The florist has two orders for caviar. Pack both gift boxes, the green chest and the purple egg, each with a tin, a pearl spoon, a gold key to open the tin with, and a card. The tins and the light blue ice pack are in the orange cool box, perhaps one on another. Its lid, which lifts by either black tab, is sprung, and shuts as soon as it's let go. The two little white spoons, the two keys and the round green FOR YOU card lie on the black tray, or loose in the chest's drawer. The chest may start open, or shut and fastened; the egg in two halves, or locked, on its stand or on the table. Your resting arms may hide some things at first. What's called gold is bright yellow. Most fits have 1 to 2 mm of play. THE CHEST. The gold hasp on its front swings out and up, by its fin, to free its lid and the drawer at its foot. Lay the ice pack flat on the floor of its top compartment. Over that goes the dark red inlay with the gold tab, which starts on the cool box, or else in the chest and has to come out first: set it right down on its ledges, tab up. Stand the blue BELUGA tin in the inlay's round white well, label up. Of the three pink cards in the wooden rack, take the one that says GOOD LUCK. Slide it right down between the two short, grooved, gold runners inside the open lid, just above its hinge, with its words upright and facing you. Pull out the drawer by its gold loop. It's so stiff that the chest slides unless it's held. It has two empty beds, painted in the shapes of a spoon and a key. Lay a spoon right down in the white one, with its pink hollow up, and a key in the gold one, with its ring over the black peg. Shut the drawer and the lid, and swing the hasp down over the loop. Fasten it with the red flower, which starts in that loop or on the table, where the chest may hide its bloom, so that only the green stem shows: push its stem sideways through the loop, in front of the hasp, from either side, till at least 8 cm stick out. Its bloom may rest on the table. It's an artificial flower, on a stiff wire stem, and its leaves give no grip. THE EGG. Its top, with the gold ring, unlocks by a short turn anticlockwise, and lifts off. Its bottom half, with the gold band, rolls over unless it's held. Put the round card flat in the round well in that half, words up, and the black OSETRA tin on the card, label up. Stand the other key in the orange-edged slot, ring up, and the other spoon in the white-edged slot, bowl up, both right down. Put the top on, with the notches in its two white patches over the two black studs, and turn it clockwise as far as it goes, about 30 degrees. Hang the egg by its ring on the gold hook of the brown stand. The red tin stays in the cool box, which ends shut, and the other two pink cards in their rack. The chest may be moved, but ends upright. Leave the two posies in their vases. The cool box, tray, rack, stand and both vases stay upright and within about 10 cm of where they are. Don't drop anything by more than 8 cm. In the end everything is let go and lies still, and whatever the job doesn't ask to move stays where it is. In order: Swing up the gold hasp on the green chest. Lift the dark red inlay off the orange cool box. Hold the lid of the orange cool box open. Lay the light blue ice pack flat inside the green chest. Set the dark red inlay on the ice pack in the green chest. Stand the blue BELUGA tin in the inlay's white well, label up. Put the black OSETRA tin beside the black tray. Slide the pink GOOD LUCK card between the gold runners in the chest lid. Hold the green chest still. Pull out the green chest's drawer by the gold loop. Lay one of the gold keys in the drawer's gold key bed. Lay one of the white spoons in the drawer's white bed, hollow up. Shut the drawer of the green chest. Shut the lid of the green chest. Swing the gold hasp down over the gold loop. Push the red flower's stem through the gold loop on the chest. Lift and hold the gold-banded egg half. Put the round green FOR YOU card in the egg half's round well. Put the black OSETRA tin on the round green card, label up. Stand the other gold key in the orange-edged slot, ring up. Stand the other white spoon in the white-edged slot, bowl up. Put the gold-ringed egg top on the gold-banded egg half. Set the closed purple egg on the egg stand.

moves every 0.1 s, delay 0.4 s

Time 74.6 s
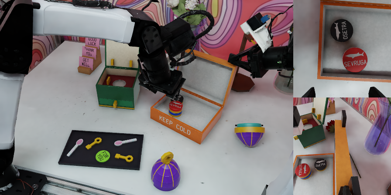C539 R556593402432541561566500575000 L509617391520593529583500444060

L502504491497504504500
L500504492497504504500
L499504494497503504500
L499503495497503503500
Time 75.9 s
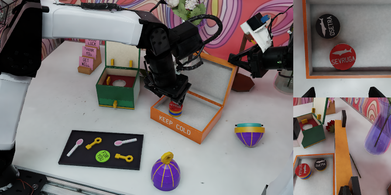C539 R556593402432541561566500575000 L512619387518595525580500439060

L506507508
L511512515
L513514518501501500500
L510516516
L506513515
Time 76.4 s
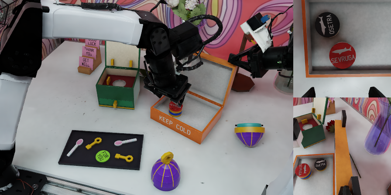C539 R556593402432541561566500575000 L512619387518595524579500439060

L505510513502499497500
L504510510501498498500
L502512509
L499513508
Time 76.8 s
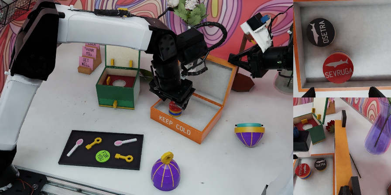C539 R556593402432541561566500575000 L515625390517596524578502438060

L499513508
L499513508
L498511508
L497512507
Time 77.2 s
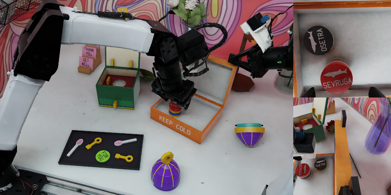C539 R556593402432541561566500575000 L517627391519595525578501438060

L496512506
L495511506
L495510506
L495509506
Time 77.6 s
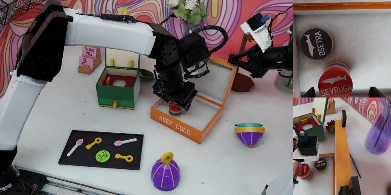C539 R556593402432541561566500575000 L518628392519595525578500438060

L495508505
L495508505
L495509505
L495507504
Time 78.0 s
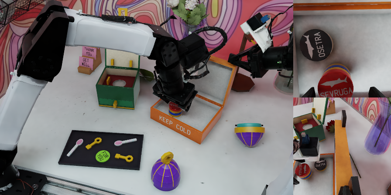C539 R556593402432541561566500575000 L518628392519595525578500438060

L497504503
hold
hold
hold
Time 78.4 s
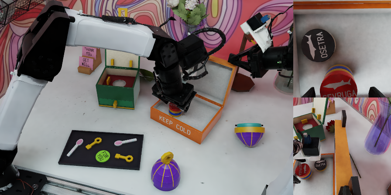C539 R556593402432541561566500575000 L517630393518595525579501439060

hold
L500500499500500500460
L500500499500500500460
L500500499500500500460
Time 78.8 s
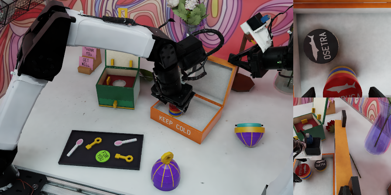C539 R556593402432541561566500575000 L517631393518595525579501439060

L500500499500500500460
L500500499500500500460
L500500499500500500460
hold
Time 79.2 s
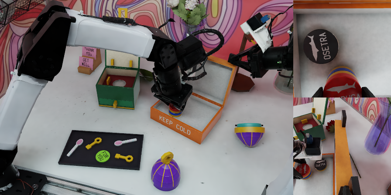C539 R556593402432541561566500575000 L517631394518595525579501439041

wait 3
L499490499
L497480498500500501490
L497471499
L499461500
L513466494
L523478486502500498490
L530495480
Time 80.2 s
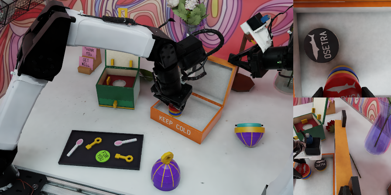C539 R556593402432541561566500575000 L516630393516596524579502439041

L532508475501499501490
L524509481
L515509492501497500490
L510507499501497500490
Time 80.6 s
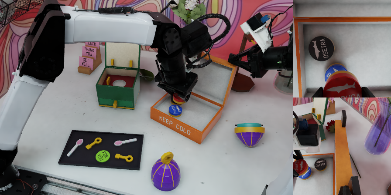C539 R556593402432541561566500575000 L522621391521594525579499438041

L510507503501497499490
L510505504501497499490
L508505504502497498490
L507501504502498497490
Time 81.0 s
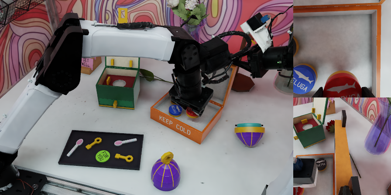C539 R556593402432541561566500575000 L529627384519595523577500437041

L507500504503498497490
L504503503502498498490
L503504503
L502503504
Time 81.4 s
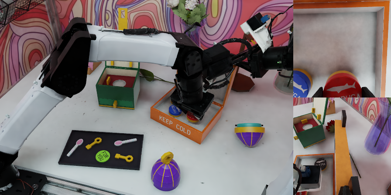C539 R556593402432541561566500575000 L530631384518596523578500438041

L502503503
L502503503
L502503502
L502499503
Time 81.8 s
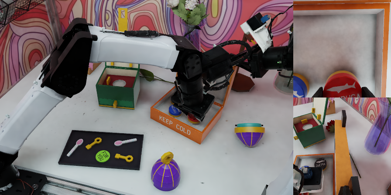C539 R556593402432541561566500575000 L530633384518596523578500438041

L502498502
L501498502
L500497501
L500498502
